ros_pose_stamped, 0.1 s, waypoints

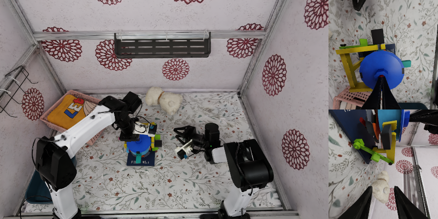R 368 -125 123, 50 83 -24, 13 20 97, 44. L 312 64 176, 5 -24 -97, -99 13 -8, 0. Camera -136 -55 900, 65 -1 -76, -2 -100 0
right_pose: {position: {x: 0.3678, y: -0.1251, z: 0.1234}, orientation: {x: 0.217, y: 0.756, z: 0.595, w: 0.163}}
right_gripper: {position: 0.0444}
left_pose: {position: {x: 0.3119, y: 0.0636, z: 0.1763}, orientation: {x: 0.649, y: -0.751, z: 0.107, w: 0.058}}
left_gripper: {position: 0.0000}

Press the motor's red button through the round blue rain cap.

right_pose: {position: {x: 0.3672, y: -0.1242, z: 0.1240}, orientation: {x: 0.219, y: 0.757, z: 0.595, w: 0.160}}
right_gripper: {position: 0.0448}
left_pose: {position: {x: 0.3120, y: 0.0618, z: 0.1736}, orientation: {x: 0.648, y: -0.751, z: 0.108, w: 0.059}}
